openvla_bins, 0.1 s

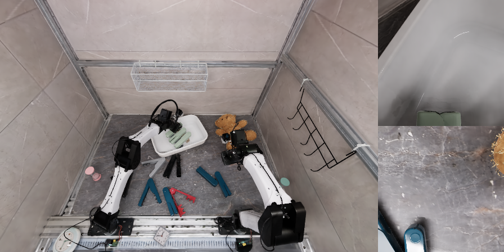R 200 169 821, -12 30 95, 96 -20 18, 30. L -71 -3 1084, 50 4 87, 73 53 -44, 27. Camera 884, 1 -65 -76

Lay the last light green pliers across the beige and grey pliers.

128 128 128 128 128 128 82 128 128 128 128 128 128 44
